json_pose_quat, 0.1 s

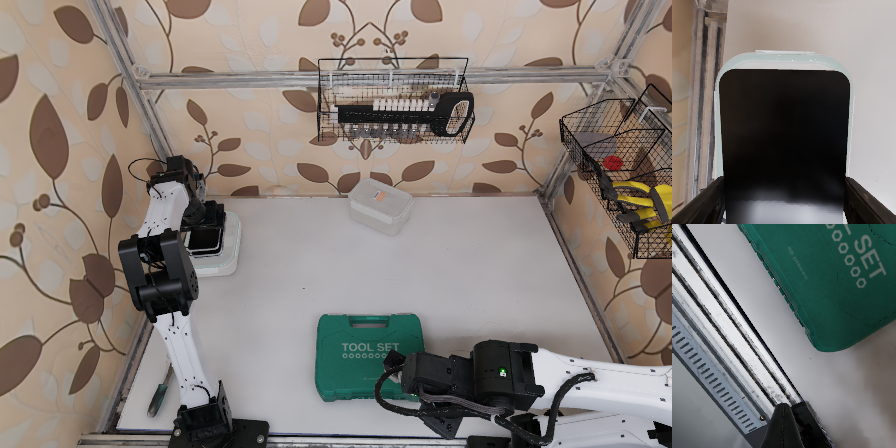R 42 -107 149, 13 22 -97, 86 -50 0, 0. L 473 445 126, 35 8 -94, 17 -99 -2, 78. Camera -176 18 893, 66 7 -75, 7 -100 -4
{"right": {"position": [0.042, -0.107, 0.149], "rotation": [0.061, -0.860, -0.494, -0.111], "gripper": 0.000}, "left": {"position": [0.473, 0.445, 0.126], "rotation": [0.023, -0.980, -0.083, -0.179], "gripper": 0.078}}

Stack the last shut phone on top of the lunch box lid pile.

{"right": {"rotation": [0.062, -0.860, -0.493, -0.112]}, "left": {"position": [0.478, 0.449, 0.107], "rotation": [0.016, -0.982, -0.078, -0.174], "gripper": 0.055}}
